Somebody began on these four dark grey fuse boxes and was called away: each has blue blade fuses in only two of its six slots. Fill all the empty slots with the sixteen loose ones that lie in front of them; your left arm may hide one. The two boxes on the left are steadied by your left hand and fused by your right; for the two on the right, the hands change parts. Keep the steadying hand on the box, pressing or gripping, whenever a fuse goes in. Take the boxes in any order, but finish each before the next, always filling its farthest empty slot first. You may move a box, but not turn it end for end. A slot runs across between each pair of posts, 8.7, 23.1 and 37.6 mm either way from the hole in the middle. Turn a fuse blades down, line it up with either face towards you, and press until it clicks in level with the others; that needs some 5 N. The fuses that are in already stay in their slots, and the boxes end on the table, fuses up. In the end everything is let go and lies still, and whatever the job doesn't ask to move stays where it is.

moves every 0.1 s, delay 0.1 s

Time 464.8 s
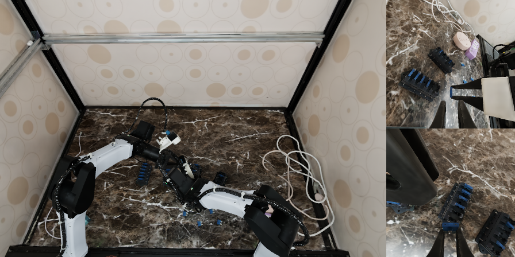C552 R497711352496575566595481527016 L486700362588546485517441421015

R487474511510501510500
R488479509507500509500
R491487506505500506500
R493493504503499504500
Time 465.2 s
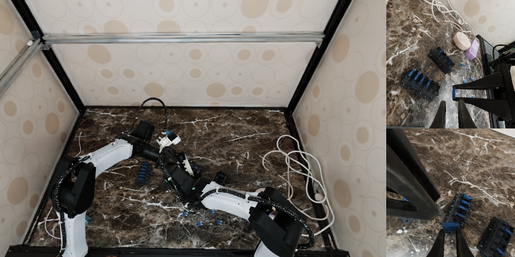C552 R495706354492570571596486524016 L486700362588546485517441421015

R495497502
R497499500
hold
hold
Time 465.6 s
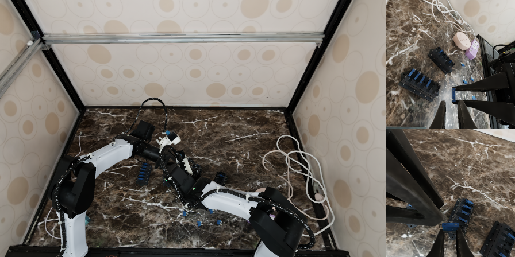C552 R493704355490567573596489524016 L486700362588546485517441421015

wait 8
L503501500
L506502499
L511504498
L515506498
L514508499
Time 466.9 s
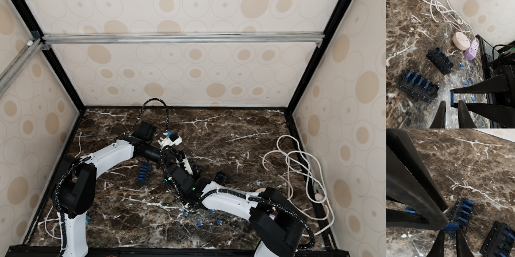C552 R493705355490568573596488524016 L488700361588545484516441421015

L512509500
L507510501
L504510502
L502508502
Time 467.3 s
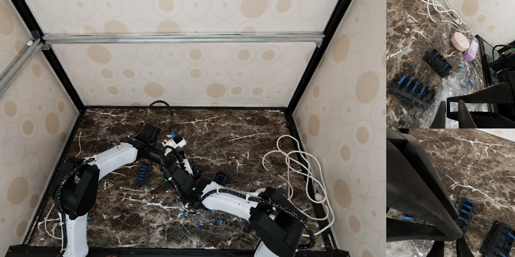C552 R494705355490568573596488524016 L491701360588545484515441420015

L501507502
L501506502
L501505502
L501505502
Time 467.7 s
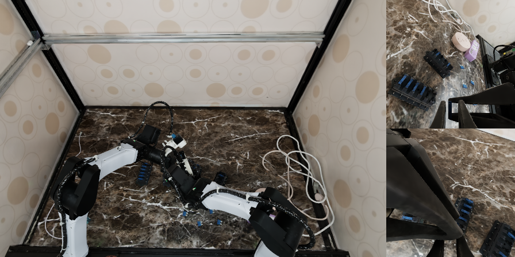C552 R494705355490568573596488525016 L491702360588545484516442420015

L501505502
L501505502
L501504501
L500504501
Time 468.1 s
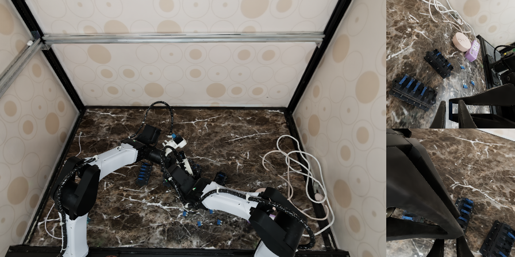C552 R494705355490568573596488525016 L491702360588545485516442420015

L500504501
L500504501
L500504500
L500503500
hold
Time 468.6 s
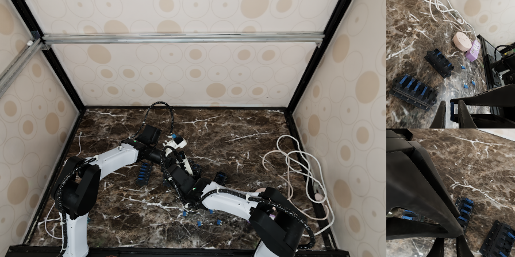C552 R494705355490568573596488525016 L491703360588546485516442420015

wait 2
L500501500500500501495
L500501500500500501494
L500500500500500501493
L500499500500500501494
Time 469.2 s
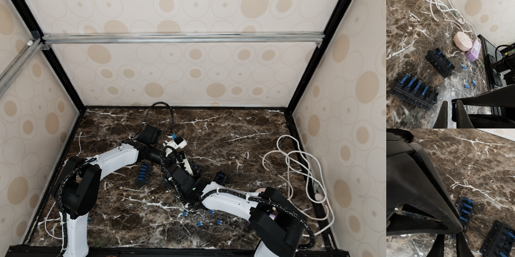C552 R494705355490568573596488525016 L491703360588546485517442421009

L500499500500500501495
R499498501 L499499502
R499498502 L499499502
R499498502
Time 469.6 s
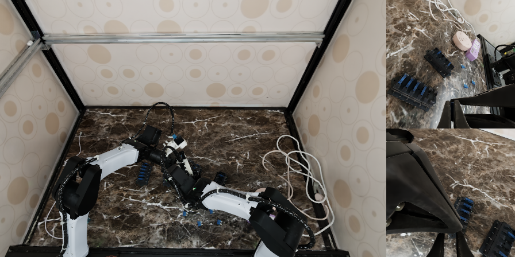C552 R494705355490568572596488525016 L492703360587546484516441421004

R499498501 L499499501500500500504
hold
hold
hold
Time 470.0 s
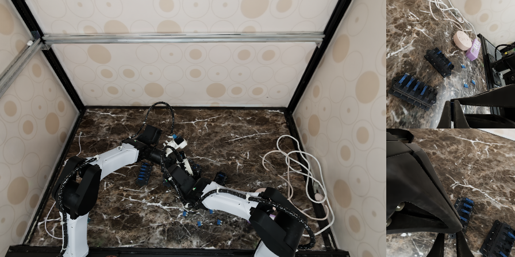C552 R494705355490568573596488525016 L492703360587546484517442421004

hold
R500499501500500500540
R500499501500500500540
R500500501500500500539
R501501499499500499516
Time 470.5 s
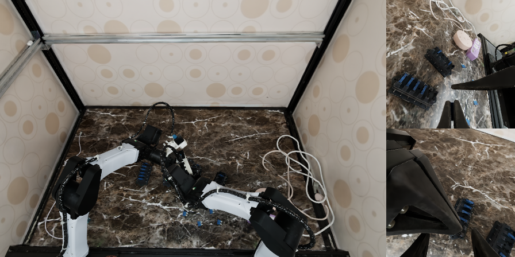C552 R493704355489568573596489525058 L491703360587547484517441421004

R501502499499500499508
R501502499
R501503499
R501503499
